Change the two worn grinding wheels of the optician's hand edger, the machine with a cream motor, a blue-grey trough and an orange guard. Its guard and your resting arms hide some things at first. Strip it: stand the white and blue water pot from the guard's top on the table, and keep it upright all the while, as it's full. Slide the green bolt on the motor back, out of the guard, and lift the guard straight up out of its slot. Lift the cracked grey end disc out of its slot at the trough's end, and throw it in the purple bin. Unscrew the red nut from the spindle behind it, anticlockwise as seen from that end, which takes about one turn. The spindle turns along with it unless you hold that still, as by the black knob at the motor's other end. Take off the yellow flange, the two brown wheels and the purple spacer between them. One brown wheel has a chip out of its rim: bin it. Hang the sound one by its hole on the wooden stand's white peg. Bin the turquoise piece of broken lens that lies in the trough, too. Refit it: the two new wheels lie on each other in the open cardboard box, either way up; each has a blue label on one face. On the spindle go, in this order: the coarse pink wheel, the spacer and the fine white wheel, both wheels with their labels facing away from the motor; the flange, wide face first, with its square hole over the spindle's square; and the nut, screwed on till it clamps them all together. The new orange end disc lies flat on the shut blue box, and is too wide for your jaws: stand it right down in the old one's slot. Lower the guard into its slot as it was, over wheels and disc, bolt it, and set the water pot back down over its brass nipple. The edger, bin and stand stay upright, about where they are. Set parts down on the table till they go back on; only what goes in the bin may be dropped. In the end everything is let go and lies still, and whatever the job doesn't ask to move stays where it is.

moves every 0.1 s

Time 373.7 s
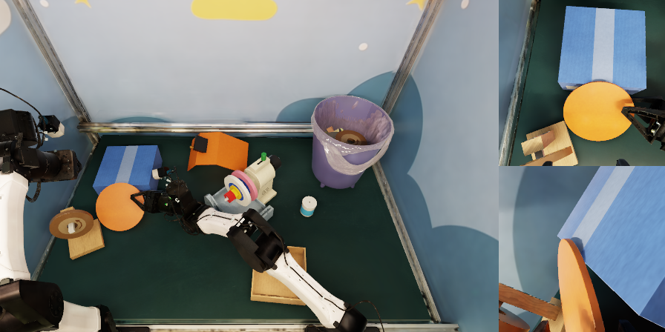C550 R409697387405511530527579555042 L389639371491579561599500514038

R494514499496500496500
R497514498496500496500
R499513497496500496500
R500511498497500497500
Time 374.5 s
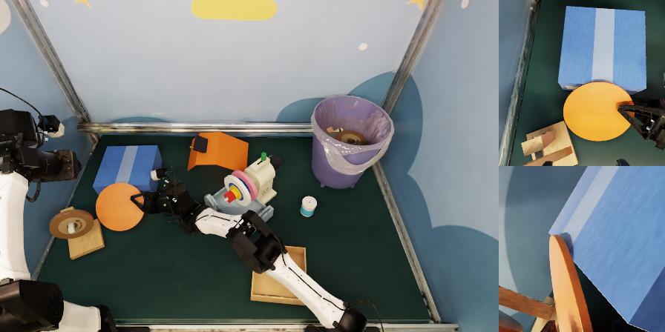C550 R408699387406515529529579554028 L389639371491579561599500514038

R500495491498500499474
R501492490498500499483
R503479489499500500485
R509483496496504496493
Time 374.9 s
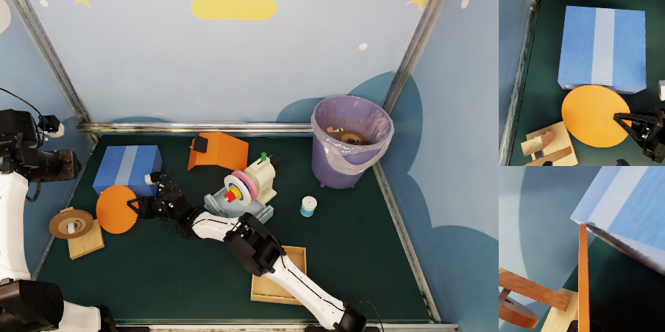C550 R405697381404512526525579556005 L389639371491579561599500514038

R511475499497504497500
R508465498498503498500
R507455500
R506446501
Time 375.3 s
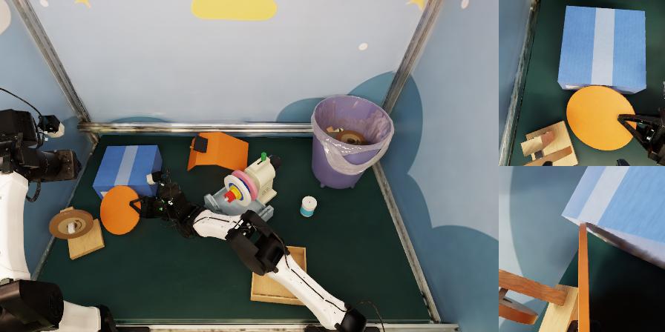C550 R408697380406519527531580551005 L389639371491579561599500514038

R505447501502501503496
R504448501504501505496
R503451501505501506496
R502453501505501506496
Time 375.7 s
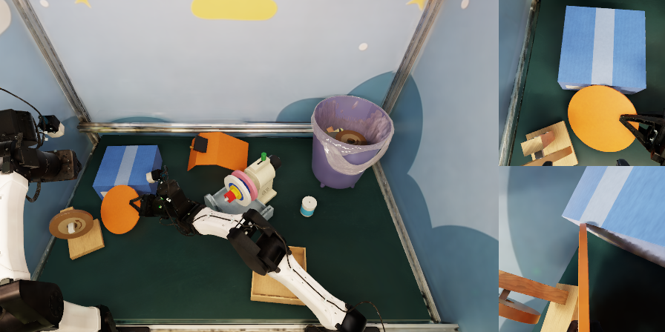C550 R408695380407522528534580549005 L389639371491579561599500514038

R502453501505501506496
R502452501505501507496
R502453501505500507496
R501459502505500507496
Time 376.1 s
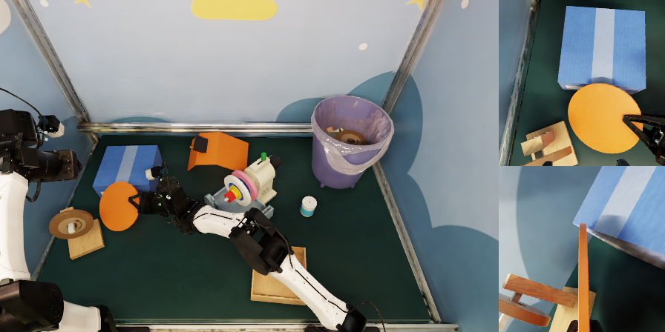C550 R409689380406520529533580550005 L389639371491578561599500514038

R500471501504500505496
R500488501502500503496
R500502502
R500508502
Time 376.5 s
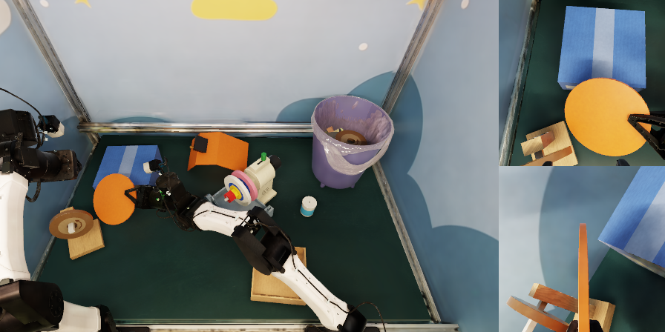C550 R408681380406515529529580553005 L389639371491578561599500514038

R500508501
R500508500
R499508500
R499508500
R500508500
R500507500
R500508500
R500508500
R500508500
R510498500
R521487500
R522482499
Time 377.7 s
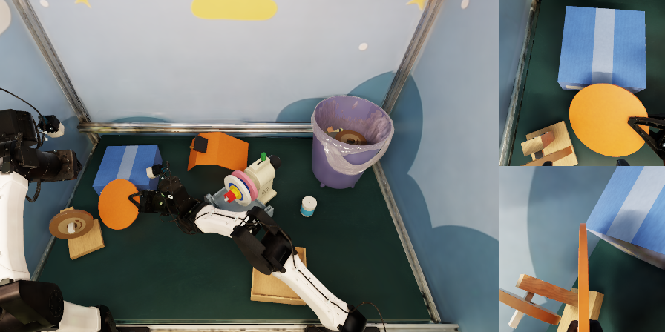C550 R410687379406519529532580551005 L389639371491578561599500514038

R528457499504501498496
R532435498509502497496
R537433492512502490496
R539442490514503485496
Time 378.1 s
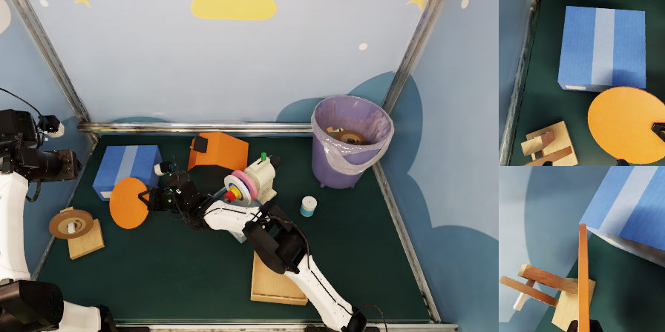C550 R420680378409526531539575553005 L389639371491578561599500514038

R536460490512503482496 L511505509501501496500
R535481491509504480496 L523510517503502492500
R533495491507504479496 L532514525504503489500
R526501492504503483496 L527510521504502490500
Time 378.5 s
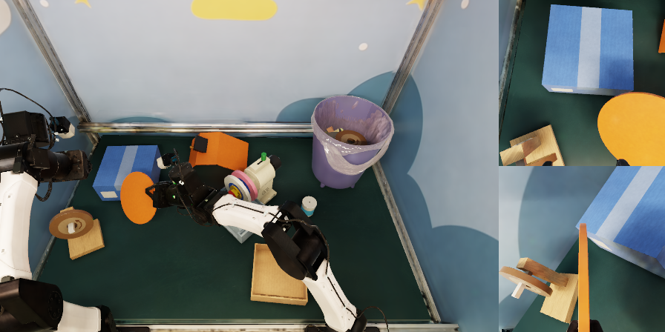C550 R428672376413534537550564559005 L394643374496579562599497512038

R527496491505503484496 L525508525506502489500
R529488491506503485496 L526512529506501488500
R533481489507503484496 L532517534506503485500
R525477491506502489496 L525513527505502488500
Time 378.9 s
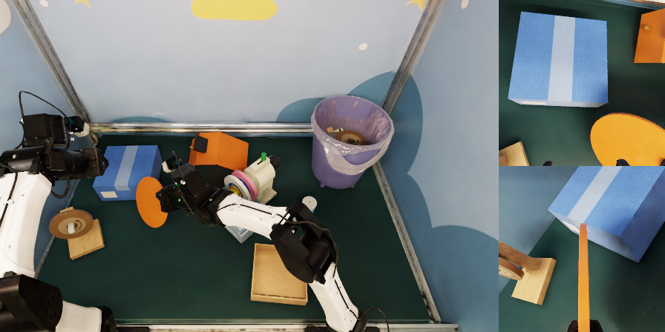C550 R436675375422547541562551560005 L403646381506575566599486508038

R525477490507502488496 L523514530505502487500
R526482488506502486496 L525516532506502486500
R531487485506502483496 L531521537506503484500
R525488486504501487496 L524518529504502488500
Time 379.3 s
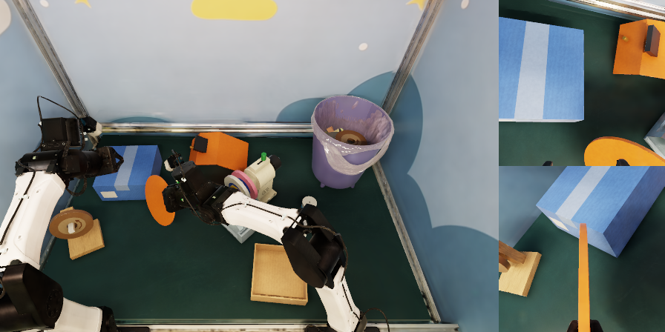C550 R442672373429553546569540561005 L410652388515571569597475505038

R527486486505502486496 L525514531505502487500
R528486487506502485496 L527512532506502486500
R532486485506503483496 L533516536506503484500
R527486487505502487496 L526515528503503488500
